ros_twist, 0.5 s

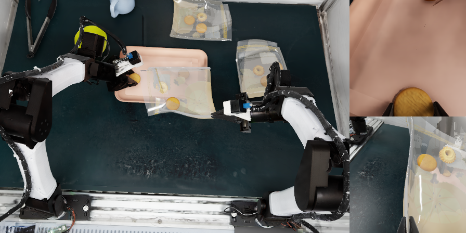R 255 -148 142, 0 94 -35, 98 6 17, 2. L 424 118 17, 21 -64 -74, -95 -32 1, 41. Camera -23 -38 918, 33 1 -94, 3 -100 0

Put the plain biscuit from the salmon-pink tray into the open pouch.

right_twist: {linear: {x: -0.042, y: -0.018, z: -0.044}, angular: {x: 0.11, y: 0.00, z: -0.13}}
right_gripper: {position: 0.000}
left_twist: {linear: {x: -0.040, y: -0.025, z: 0.096}, angular: {x: 0.00, y: 0.04, z: -0.01}}
left_gripper: {position: 0.038}
